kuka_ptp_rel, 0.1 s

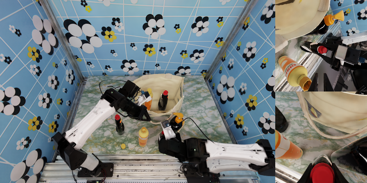R joints 82 61 49 -49 42 47, 149 -83 180, 71 24 -67, 37 -93 5, 32. L joints -39 86 92 -69 42 -17, 189 11 289, -16 -72 -67, -45 -55 70, 10. Camera -112 63 898, 62 0 -79, 0 -100 0

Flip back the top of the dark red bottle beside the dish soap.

R: PTP_REL {A1 -0.53, A2 -2.40, A3 -0.49, A4 1.24, A5 -2.80, A6 -4.62}
R: GRIP(0.0)
L: PTP_REL {A1 0.31, A2 1.86, A3 2.31, A4 -2.81, A5 2.80, A6 1.08}
L: GRIP(0.0)
